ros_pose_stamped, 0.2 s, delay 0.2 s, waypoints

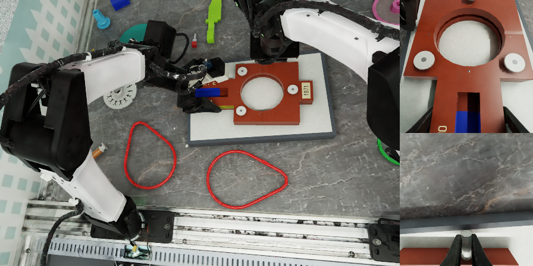R 414 -18 54, 26 0 -96, 0 -100 0, 12. L 319 118 47, 0 -71 -70, -100 0 0, 72. Camera -1 3 712, 31 21 -93, 7 -98 -20
right_pose: {position: {x: 0.4145, y: -0.0182, z: 0.0537}, orientation: {x: -0.991, y: 0.000, z: -0.134, w: 0.001}}
right_gripper: {position: 0.0119}
left_pose: {position: {x: 0.3189, y: 0.1178, z: 0.0466}, orientation: {x: 0.654, y: -0.652, z: 0.272, w: 0.272}}
left_gripper: {position: 0.0717}

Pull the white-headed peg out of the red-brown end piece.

right_pose: {position: {x: 0.4196, y: -0.0189, z: 0.0536}, orientation: {x: -0.991, y: 0.002, z: -0.137, w: -0.001}}
right_gripper: {position: 0.0000}
left_pose: {position: {x: 0.3189, y: 0.1177, z: 0.0468}, orientation: {x: 0.653, y: -0.651, z: 0.273, w: 0.274}}
left_gripper: {position: 0.0309}
